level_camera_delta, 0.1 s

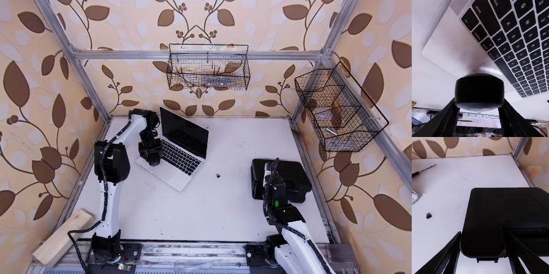R 241 774 384, 8 60 80, 100 0 -10, 66. L -262 816 535, 6 98 -21, 96 1 28, 57. Camera 888, -1 77 63, 100 1 0

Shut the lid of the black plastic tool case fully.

R499517494502502500495 L500500500500500500460
